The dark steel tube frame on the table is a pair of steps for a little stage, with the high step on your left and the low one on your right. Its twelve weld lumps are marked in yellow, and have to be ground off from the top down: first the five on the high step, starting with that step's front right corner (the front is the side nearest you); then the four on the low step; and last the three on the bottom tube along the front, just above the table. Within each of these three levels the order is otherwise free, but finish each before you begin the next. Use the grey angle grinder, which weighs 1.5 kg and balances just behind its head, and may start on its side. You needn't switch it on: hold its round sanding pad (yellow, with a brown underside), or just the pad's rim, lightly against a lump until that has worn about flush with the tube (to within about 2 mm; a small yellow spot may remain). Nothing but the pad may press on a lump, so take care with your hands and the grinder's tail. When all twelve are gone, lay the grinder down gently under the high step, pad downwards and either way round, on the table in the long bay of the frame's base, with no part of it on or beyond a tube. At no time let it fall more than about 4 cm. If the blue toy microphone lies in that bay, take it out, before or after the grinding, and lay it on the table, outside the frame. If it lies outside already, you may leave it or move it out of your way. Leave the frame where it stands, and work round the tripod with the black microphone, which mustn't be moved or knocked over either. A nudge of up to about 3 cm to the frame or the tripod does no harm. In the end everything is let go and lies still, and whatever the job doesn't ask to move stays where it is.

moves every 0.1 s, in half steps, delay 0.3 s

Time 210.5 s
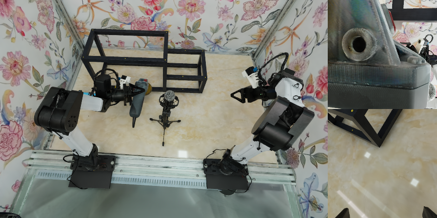C562 R589675367446571545582531548078 L477682369595522522521402505057

L498506502502500498490
L497512503501502496490
L494524501495500495490
L492536500487498497490
L494558499473494500490
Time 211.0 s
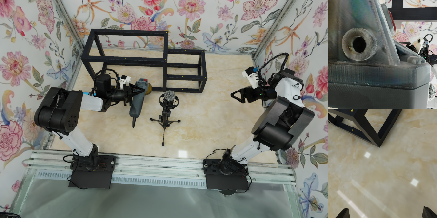C562 R589675367446571545582531548078 L477682369595521522521402504057

L495578497460490505490
L495584487454490506490
L493584479454490506490
L490576474453490509490
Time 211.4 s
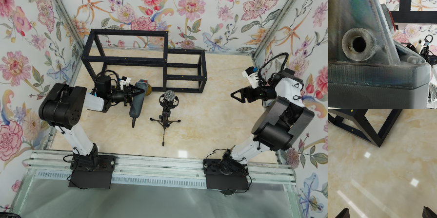C562 R589675367446571545582531548078 L477686370596521521519402508057

L487574468453490509490
L485572460451488509490
L482572457451488509490
L481572451449488509490
